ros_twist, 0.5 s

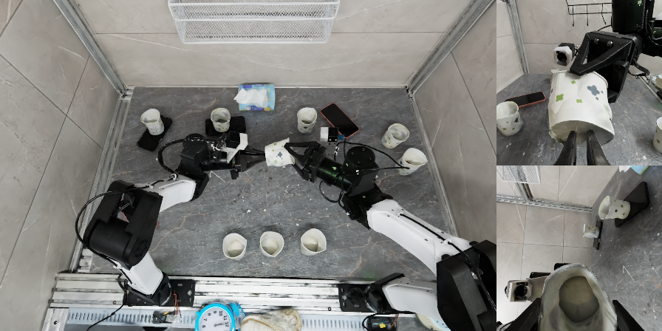R 356 -58 206, 54 82 -16, 0 -19 -98, 57. L 349 19 193, 10 -100 -1, -100 -10 3, 11. Camera 23 36 842, 42 3 -91, 2 -100 -2

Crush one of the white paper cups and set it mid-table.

right_twist: {linear: {x: -0.003, y: 0.025, z: -0.006}, angular: {x: 0.00, y: -0.01, z: -0.01}}
right_gripper: {position: 0.052}
left_twist: {linear: {x: 0.002, y: -0.024, z: 0.003}, angular: {x: 0.02, y: 0.01, z: 0.01}}
left_gripper: {position: 0.010}
